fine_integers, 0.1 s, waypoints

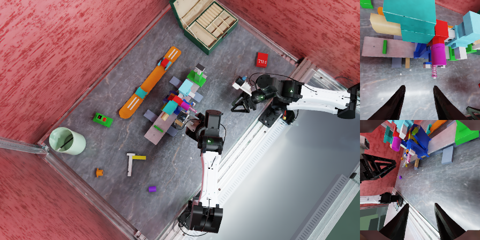R 160 -138 137, 45 73 -51, 24 -65 -72, 47. L 252 40 170, 57 -17 -80, 6 -97 24, 51. Camera 149 255 1323, 13 -16 -98, -77 -64 0
15962,-13765,13684,-21746,-242,-6661,4692,25183,3976,16998,27846,1916,8696,5103

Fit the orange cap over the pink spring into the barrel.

15963,-13823,13675,-21734,-283,-6667,4709,25460,9483,17891,28053,2761,9496,5206
